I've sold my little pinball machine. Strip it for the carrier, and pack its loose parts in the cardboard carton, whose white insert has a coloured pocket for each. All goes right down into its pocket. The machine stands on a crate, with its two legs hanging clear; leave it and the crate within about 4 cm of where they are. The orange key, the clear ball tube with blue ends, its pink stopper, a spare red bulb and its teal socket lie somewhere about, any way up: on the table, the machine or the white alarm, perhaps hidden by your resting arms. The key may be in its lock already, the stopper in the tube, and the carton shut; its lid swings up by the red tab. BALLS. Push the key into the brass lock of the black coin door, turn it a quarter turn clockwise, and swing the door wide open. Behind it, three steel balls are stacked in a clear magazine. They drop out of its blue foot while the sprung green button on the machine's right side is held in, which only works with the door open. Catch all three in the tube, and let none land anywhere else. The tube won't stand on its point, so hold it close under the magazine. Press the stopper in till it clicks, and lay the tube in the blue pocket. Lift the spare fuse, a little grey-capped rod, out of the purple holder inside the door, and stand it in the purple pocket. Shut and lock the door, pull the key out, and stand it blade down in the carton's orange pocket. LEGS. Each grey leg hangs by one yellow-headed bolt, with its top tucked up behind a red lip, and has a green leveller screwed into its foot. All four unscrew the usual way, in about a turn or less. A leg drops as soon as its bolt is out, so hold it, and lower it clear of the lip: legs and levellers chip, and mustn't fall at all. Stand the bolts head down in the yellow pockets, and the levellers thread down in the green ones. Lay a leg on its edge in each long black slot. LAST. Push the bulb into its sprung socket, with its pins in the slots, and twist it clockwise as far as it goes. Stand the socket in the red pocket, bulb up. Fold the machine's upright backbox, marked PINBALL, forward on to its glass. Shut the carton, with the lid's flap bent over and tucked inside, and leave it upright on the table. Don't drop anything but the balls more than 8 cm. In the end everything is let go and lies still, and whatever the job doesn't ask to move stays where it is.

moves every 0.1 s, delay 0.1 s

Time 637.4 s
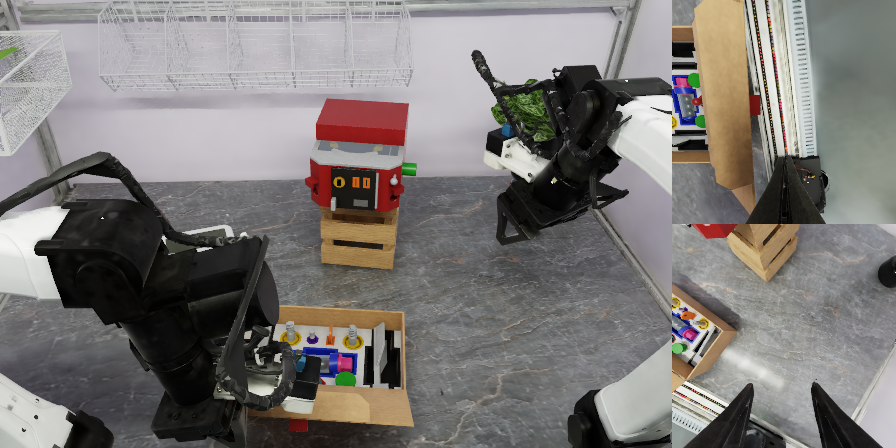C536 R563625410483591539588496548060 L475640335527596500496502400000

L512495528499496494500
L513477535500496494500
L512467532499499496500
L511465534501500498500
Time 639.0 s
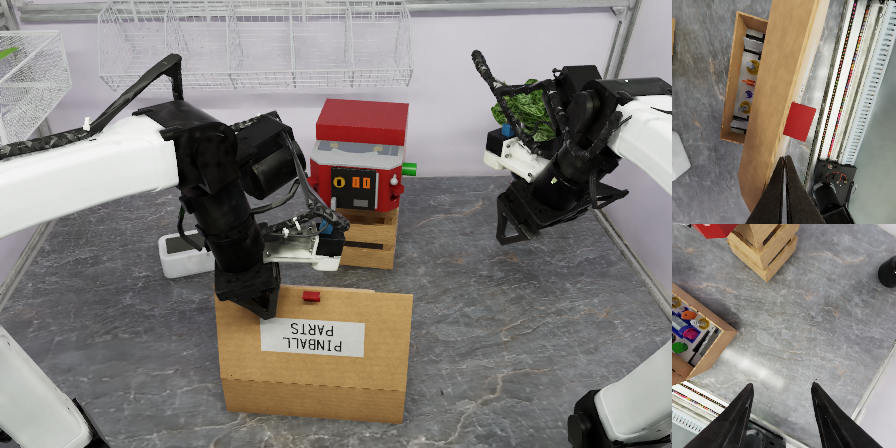C536 R563625410483591539588496548060 L480632377520598507521502402000

L511504528500497498500
L511502524500498497500
L512507526501497497500
L512511528501496497500
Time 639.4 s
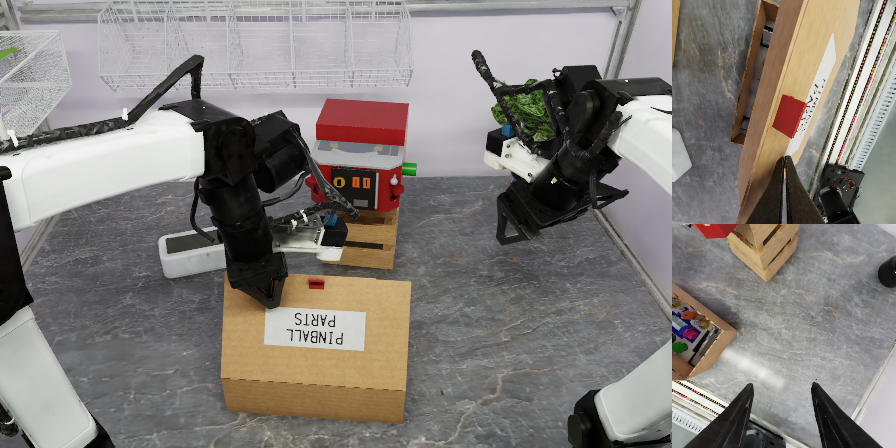C536 R563625410483591539588496548060 L481636385517598505526501403000

L512507524502497497500
L512514525501496498500
L512517524502495498500
L510514520502496498500
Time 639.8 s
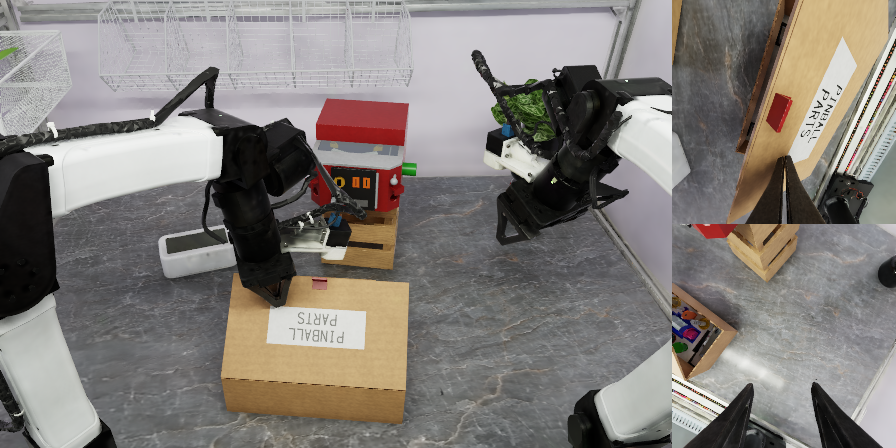C536 R563625410483591539588496548060 L482643393516599506531501405000

L508516517502495498500
L507517512501495499500
L506518510500495499500
L506518508500495499500
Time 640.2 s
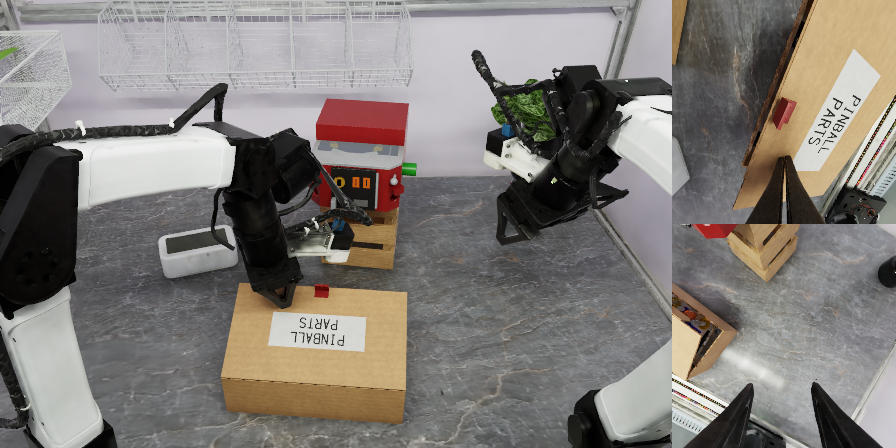C536 R563625410483591539588496548060 L483649396515599508534502406000

L505511505500496499500
L505508504500497499500
L505508504500497499500
L504510503499497499500
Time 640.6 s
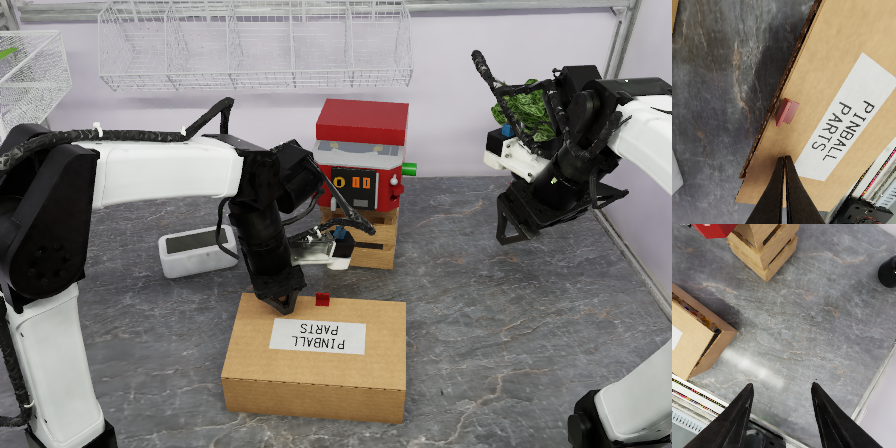C536 R563625410483591539588496548060 L484653398514599508536503407000

L503508502499497499500
L504506502499497499500
L504506502499497499500
L504508501499497499500
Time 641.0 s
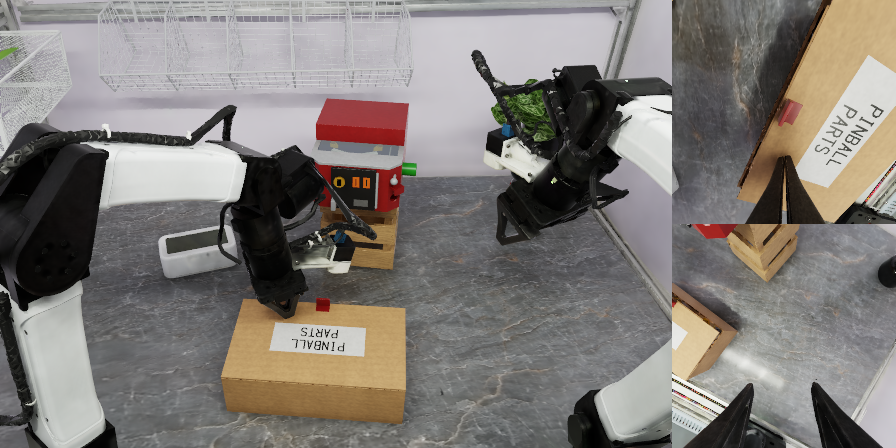C536 R563625410483591539588496548060 L484655399514599509538503407000

L503509501499497499500
L503506500
L503503501
L503503501
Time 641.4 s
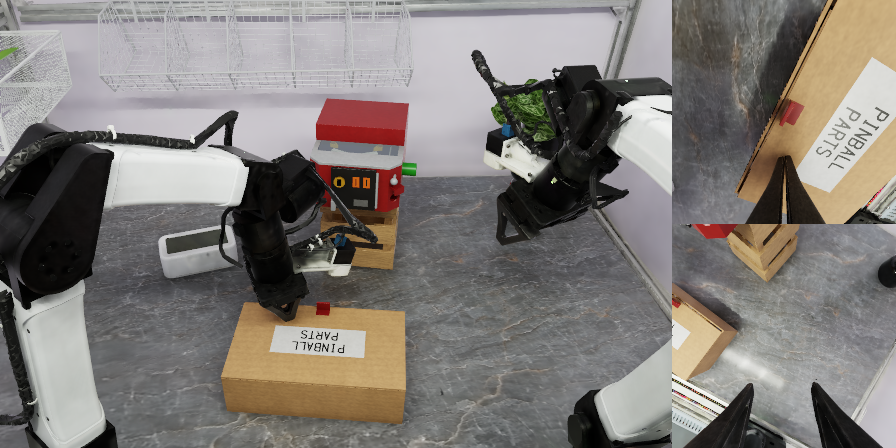C536 R563625410483591539588496548060 L484657399514599509539503408000

L503503500
L503503500
L503503500
L503503500
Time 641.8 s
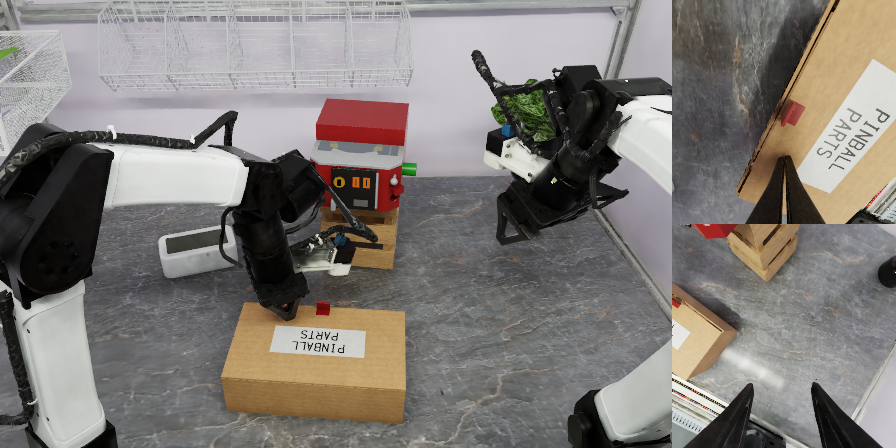C536 R563625410483591539588496548060 L484657400514599509540503408000

L503503499
L502503499
L502503499
L502503499
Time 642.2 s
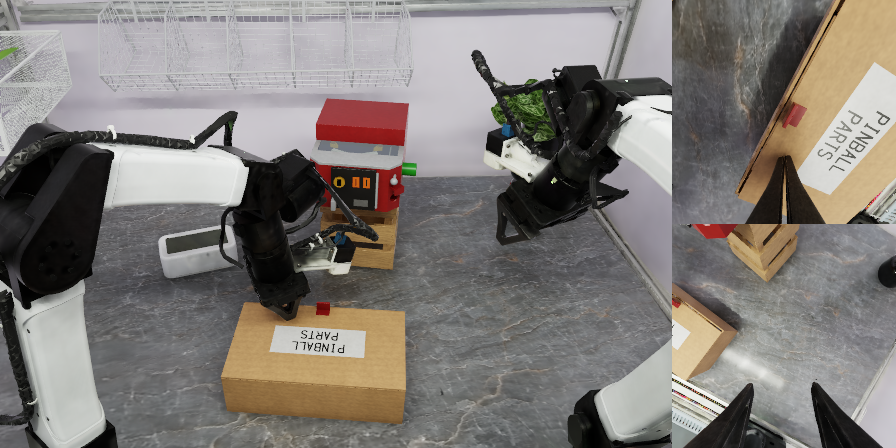C536 R563625410483591539588496548060 L484657400514599509541503409000

L501482498
L499461498
L485452500500494498514
L471448500503488496507
L456457496503483495513
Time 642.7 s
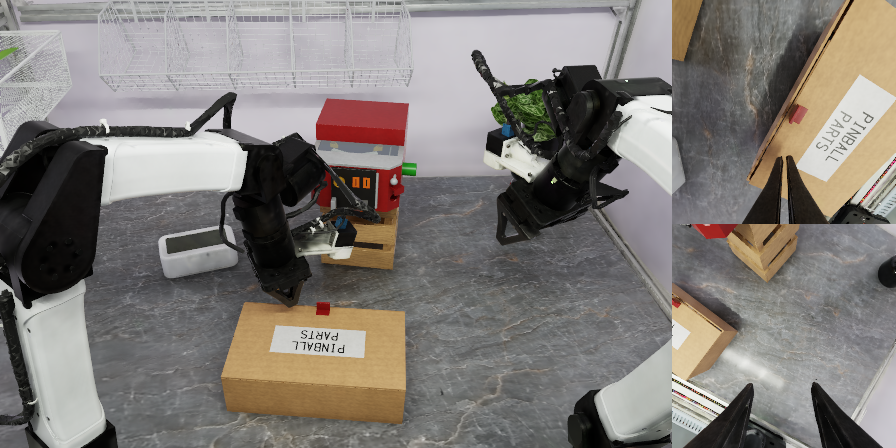C536 R563625410483591539588496548060 L483651402515598511544503410006

L453461494504481494506
L466472492502486495506
L468477493502487495512
L468478494502486494512
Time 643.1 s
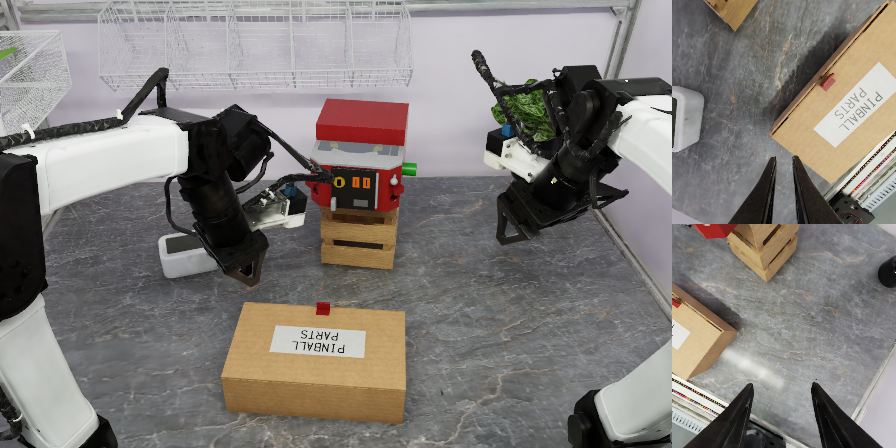C536 R563625410483591539588496548060 L470642404516597518561505421018

L472479493502488495506
L470474494504487494511
L469474494504487493511
L472478493503489494506
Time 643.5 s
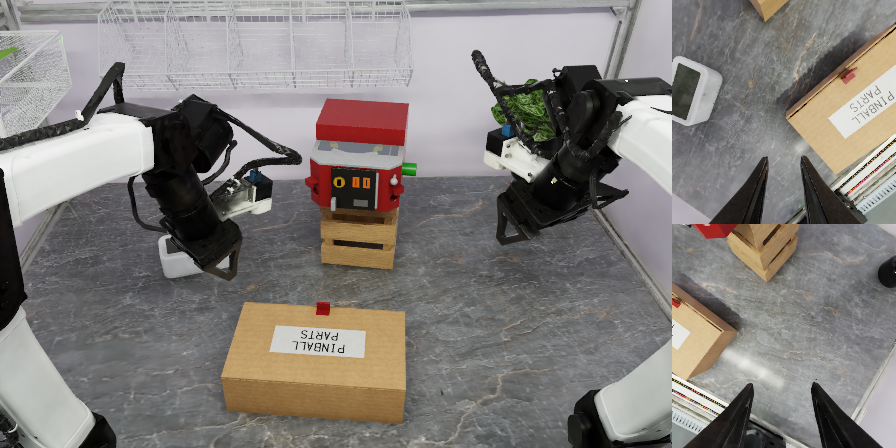C536 R563625410483591539588496548060 L459637405517596524574504433037

L472477493504489494512
L476478492504490494512
L475479493503489494507
L484482493503493496500
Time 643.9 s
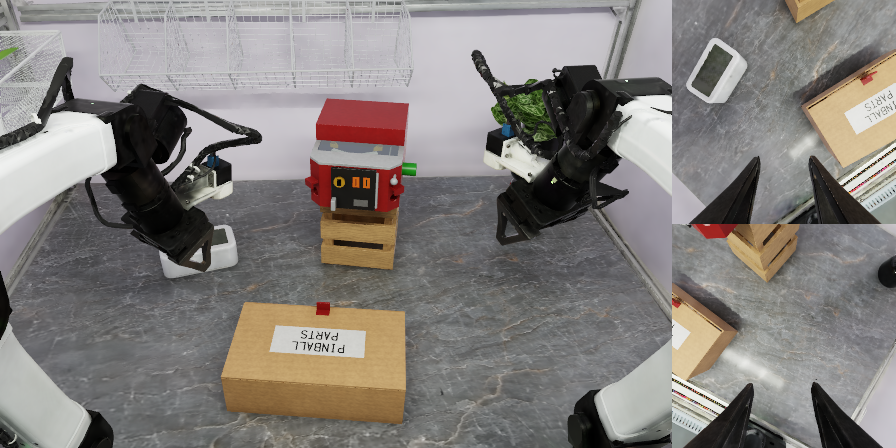C536 R563625410483591539588496548060 L450634406516594530582504443049

L489484492502495496512
L491484492502496496511
L489483493503495496506
L491482493503496496500
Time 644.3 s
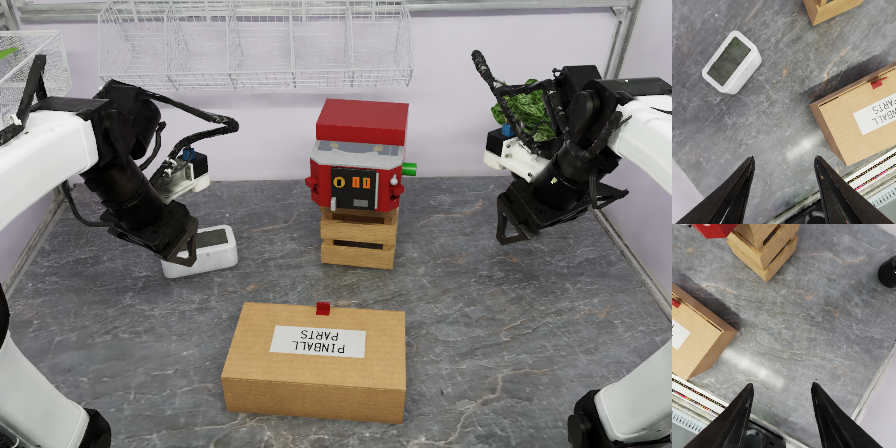C536 R563625410483591539588496548060 L445632406516593532587502451060

L494482493504497496500
L494483493503498497500
L495483493504498497500
L495483493504498497500
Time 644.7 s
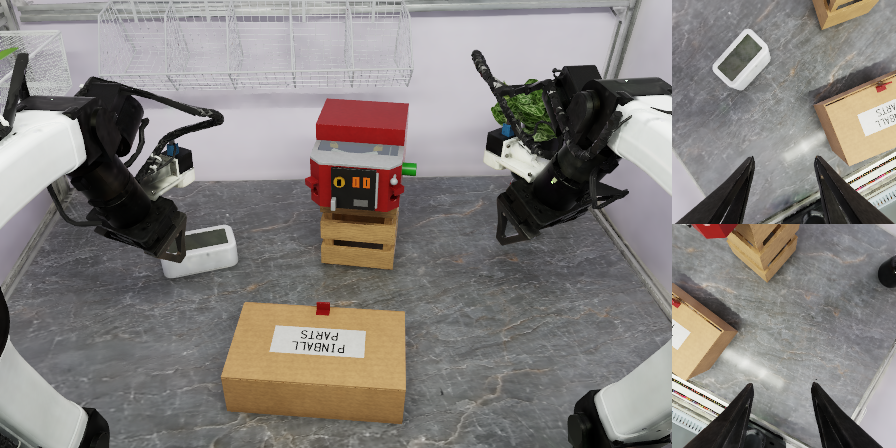C536 R563625410483591539588496548060 L441631406515593534590501456060

L496483493504499497500
L499484493503500497500
L502486493503501498500
L503486493503502498500
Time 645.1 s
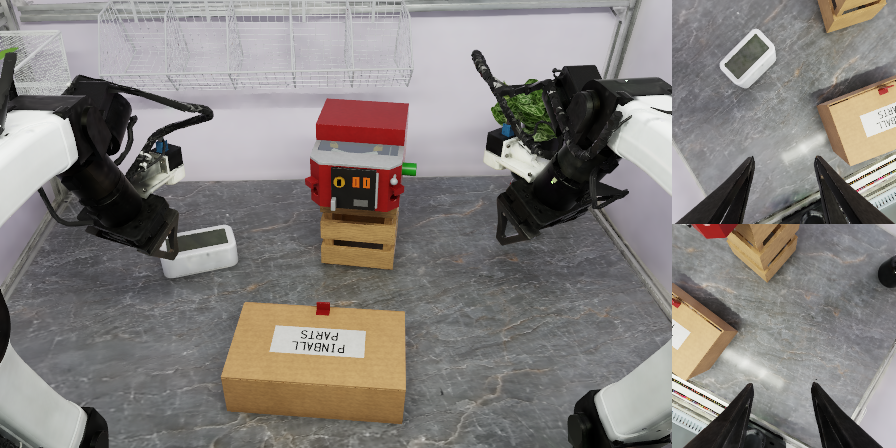C536 R563625410483591539588496548060 L439630406515592535591501458060

L503486494503502498500
L503486494503502498500
L503487495503501499500
L502489498
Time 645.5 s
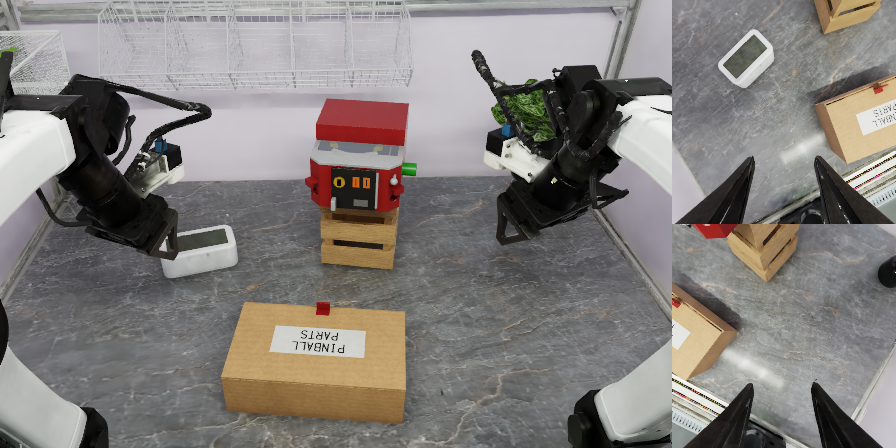C536 R563625410483591539588496548060 L440629405517592536591500458060

L501493500
L501498501
hold
hold
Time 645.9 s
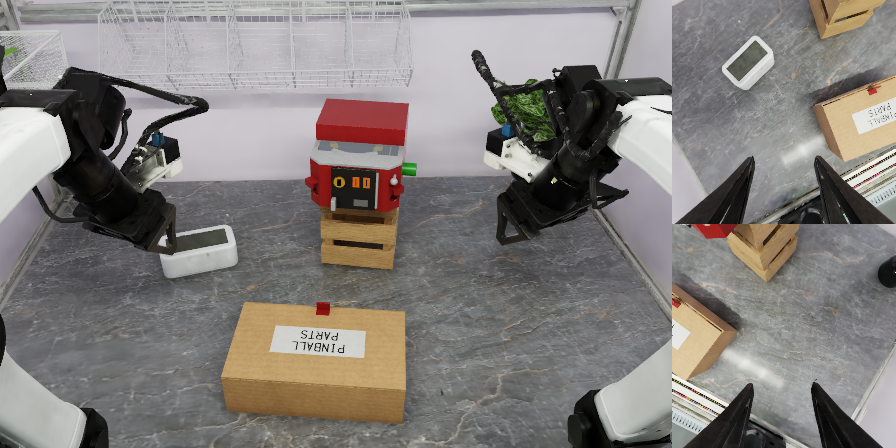C536 R563625410483591539588496548060 L440626405517591537591500458060

hold
hold
hold
hold
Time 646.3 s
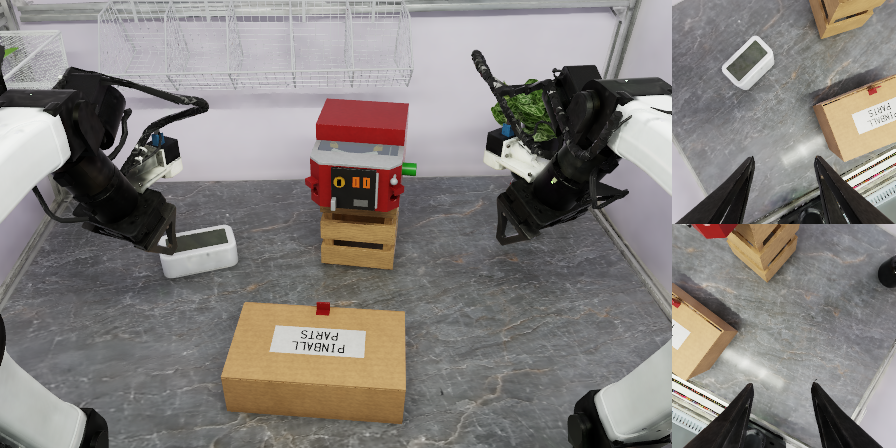C536 R563625410483591539588496548060 L440626405517591537591500458060

hold
hold
hold
hold
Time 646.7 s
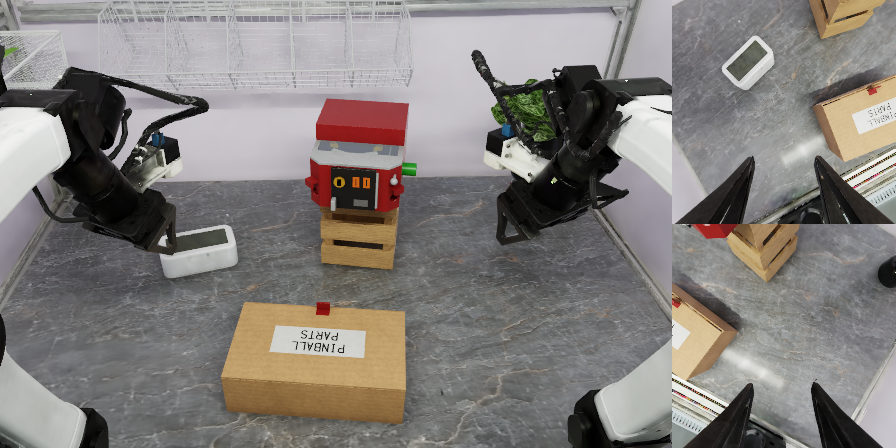C536 R563625410483591539588496548060 L440626405517591537591500458060

hold
hold
hold
hold
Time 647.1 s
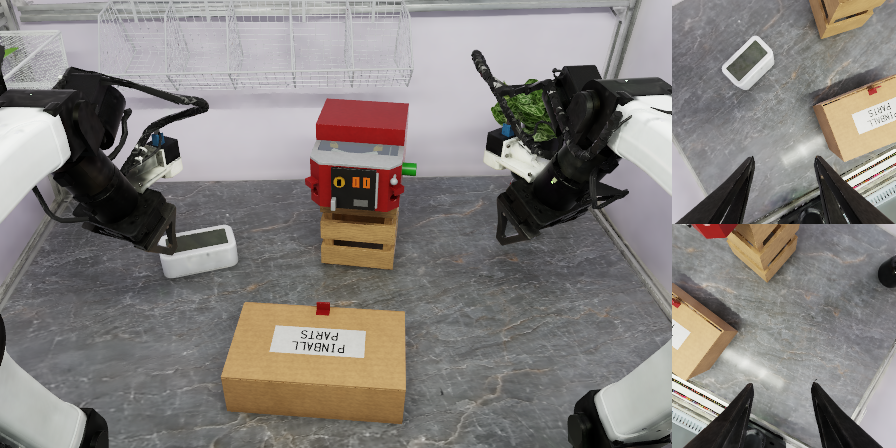C536 R563625410483591539588496548060 L440626405517591537591500458060

done
